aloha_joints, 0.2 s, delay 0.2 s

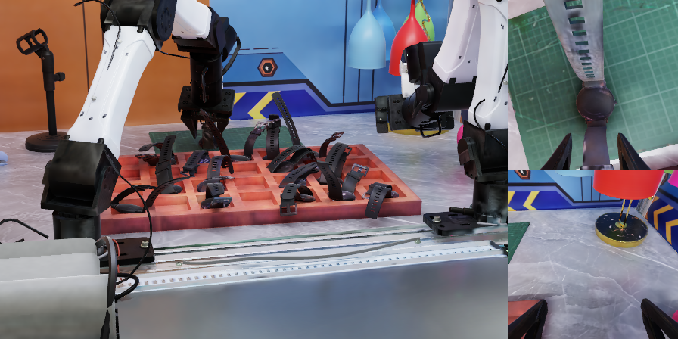R joints 4 89 19 46 11 3, 374 -317 82, 91 -15 -40, -14 -99 4, 96. L joints -31 135 110 -39 -8 -10, 494 46 44, 44 -8 -89, -31 -95 -7, 47. Camera -1071 299 471, 93 -21 -30, -22 -98 0
[-0.541, 2.362, 1.916, -0.676, -0.147, -0.171, 0.48, 0.062, 1.553, 0.335, 0.801, 0.191, 0.047, 1.00]

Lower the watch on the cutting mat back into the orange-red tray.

[-0.541, 2.363, 1.916, -0.676, -0.147, -0.171, 0.15, 0.062, 1.553, 0.335, 0.801, 0.191, 0.047, 1.00]
